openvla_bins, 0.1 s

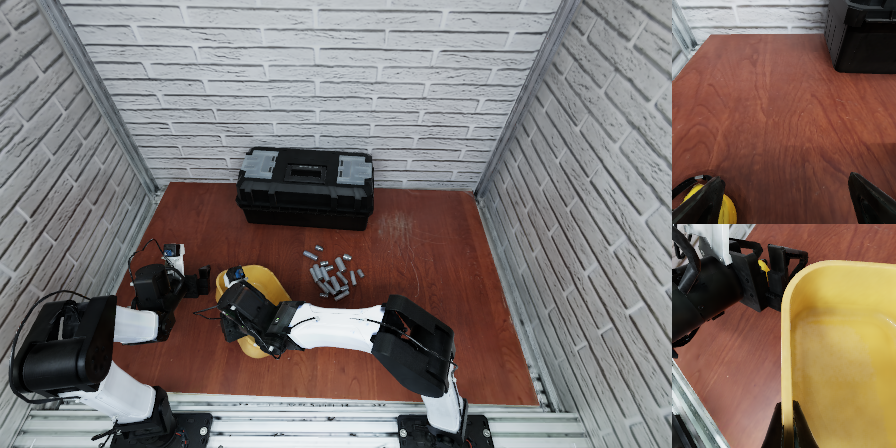R -246 214 807, -63 9 77, 75 -17 64, 5. L -401 125 943, 0 -39 92, 100 1 0, 93. Camera 885, 2 -63 -78

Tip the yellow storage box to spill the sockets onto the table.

126 133 132 136 136 121 0 128 128 128 128 128 128 255
